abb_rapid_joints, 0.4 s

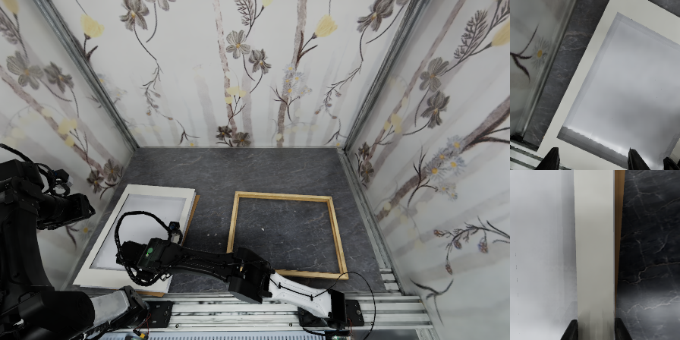R joints 78 151 144 -68 19 81, 167 232 43, 37 15 -92, -6 -98 -19, 24. L joints 35 74 84 -79 6 12, 227 449 248, 35 14 -93, 37 -93 0, 50. Camera -60 -60 803, 64 -1 -77, -1 -100 1
T_ROB_R: MoveAbsJ [77.7,151.3,144.1,-68.1,19.4,81.1], vmax, fine, tool0;
T_ROB_R: g_MoveTo 23.8;
T_ROB_L: MoveAbsJ [35.3,73.9,84.0,-78.7,6.1,11.7], vmax, fine, tool0;
T_ROB_L: g_MoveTo 49.7;

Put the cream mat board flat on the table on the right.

T_ROB_R: MoveAbsJ [77.8,149.8,144.0,-67.8,19.3,81.2], vmax, fine, tool0;
T_ROB_R: g_MoveTo 17.9;
T_ROB_L: g_MoveTo 50.0;
